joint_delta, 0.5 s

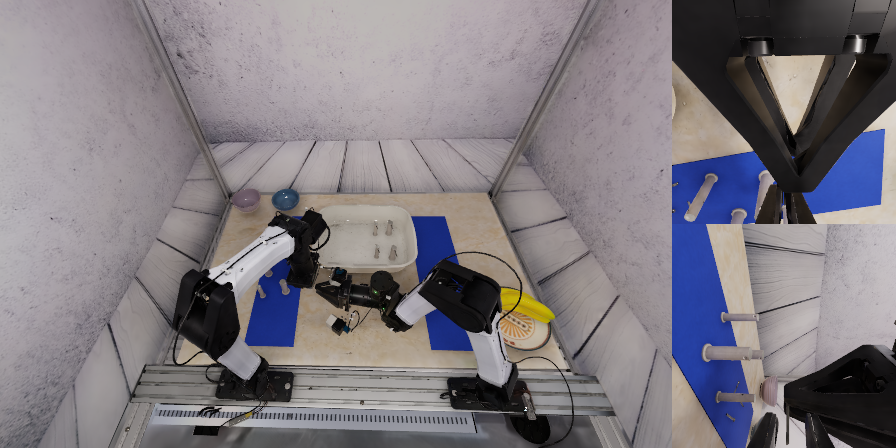R joints 54 120 44 75 -28 -89, 229 138 128, 15 99 -1, 1 1 100, 15. L joints -27 90 74 -73 4 74, 242 172 135, -1 -7 -100, -98 18 0, 2. Camera -157 50 862, 65 6 -76, 4 -100 -4

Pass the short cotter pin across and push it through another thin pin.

R499502500497514501500 L500500500500500500498
